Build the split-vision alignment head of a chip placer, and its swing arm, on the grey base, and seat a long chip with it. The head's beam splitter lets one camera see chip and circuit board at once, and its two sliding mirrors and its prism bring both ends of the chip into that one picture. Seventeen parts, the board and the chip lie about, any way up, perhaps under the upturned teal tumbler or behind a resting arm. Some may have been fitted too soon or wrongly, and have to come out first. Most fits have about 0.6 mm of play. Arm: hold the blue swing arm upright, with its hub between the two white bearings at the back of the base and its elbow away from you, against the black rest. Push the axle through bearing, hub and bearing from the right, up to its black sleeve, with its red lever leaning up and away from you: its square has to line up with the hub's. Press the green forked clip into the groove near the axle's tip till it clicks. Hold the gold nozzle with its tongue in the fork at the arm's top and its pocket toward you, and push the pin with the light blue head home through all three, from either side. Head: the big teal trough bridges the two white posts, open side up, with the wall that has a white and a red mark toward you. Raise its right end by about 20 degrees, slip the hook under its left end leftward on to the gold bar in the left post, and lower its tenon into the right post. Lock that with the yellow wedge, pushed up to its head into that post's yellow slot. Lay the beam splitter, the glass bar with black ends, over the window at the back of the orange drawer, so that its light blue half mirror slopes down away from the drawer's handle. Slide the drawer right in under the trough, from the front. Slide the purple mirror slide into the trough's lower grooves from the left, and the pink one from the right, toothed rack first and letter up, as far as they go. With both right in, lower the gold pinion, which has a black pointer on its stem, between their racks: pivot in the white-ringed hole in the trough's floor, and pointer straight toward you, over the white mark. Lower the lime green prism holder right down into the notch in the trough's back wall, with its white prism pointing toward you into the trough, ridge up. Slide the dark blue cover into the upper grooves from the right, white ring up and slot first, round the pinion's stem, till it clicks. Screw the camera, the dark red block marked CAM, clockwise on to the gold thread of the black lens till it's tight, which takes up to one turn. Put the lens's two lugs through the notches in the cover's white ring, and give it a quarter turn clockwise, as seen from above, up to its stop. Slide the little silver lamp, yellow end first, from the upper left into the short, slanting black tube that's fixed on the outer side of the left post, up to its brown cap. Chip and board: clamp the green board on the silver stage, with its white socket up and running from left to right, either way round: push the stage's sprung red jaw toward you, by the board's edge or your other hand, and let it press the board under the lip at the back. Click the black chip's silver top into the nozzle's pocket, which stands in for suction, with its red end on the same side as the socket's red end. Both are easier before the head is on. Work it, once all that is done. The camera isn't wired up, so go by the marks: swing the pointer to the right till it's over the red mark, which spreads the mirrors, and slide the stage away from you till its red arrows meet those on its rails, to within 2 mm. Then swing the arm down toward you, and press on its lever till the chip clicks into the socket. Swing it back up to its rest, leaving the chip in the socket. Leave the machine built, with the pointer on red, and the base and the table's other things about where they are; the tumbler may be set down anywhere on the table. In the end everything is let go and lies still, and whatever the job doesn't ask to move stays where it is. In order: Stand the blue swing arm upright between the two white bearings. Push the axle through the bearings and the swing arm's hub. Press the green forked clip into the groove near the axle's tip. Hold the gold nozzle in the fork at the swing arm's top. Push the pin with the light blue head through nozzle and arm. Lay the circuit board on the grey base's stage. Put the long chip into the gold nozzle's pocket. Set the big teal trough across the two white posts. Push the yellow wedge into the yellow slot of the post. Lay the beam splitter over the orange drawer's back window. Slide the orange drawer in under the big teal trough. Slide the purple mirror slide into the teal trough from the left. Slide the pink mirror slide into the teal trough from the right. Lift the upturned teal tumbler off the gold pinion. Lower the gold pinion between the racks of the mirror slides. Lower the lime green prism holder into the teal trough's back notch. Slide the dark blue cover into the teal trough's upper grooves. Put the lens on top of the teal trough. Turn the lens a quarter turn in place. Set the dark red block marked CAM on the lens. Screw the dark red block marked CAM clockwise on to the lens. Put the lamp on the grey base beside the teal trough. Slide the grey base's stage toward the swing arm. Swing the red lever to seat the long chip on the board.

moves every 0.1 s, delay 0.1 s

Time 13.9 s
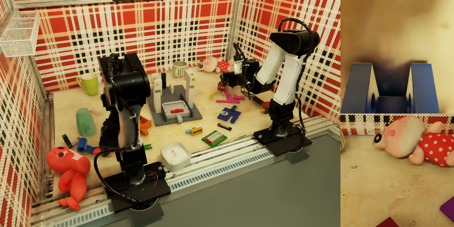C535 R578635527475523594596497527092 L437661415459591492515498401056

hold
hold
hold
hold
L500500499500499500460
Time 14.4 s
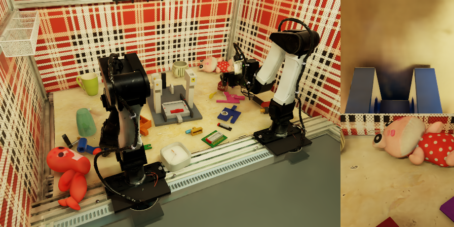C535 R578635527475523594596497527092 L437661415459591493515499401056

L500500499500499500460
L500500499500499500462
L500500499500500500477
L500500499500500500477
L500500499500500500477
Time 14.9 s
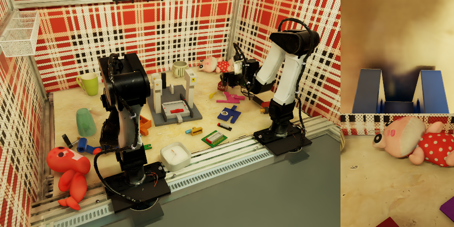C535 R578635527475523594596497527092 L437661415459591493515499401023

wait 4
R487493499494495501500 L502486501501500500490
R475486498488491501500 L503472503502499501490
R469480498485488502500 L504458509506496502490
R468483496484488502500 L503449517511493505490
R473501492480488500500 L504448519513491505490
R475509489477489499500 L506450515513489504490
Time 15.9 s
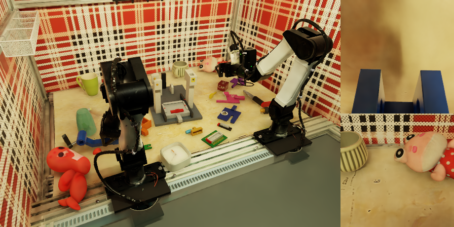C535 R568625529464530588593503537092 L439649418458591500518508402023

R474503490479489499500 L506451514513488504490
R474493491481489501500 L506450515514488504490
R473489491483489502500 L507451519515488504490
R474491489482489502500 L508451522516487505490
R474492488482488501500 L508452524517487504490
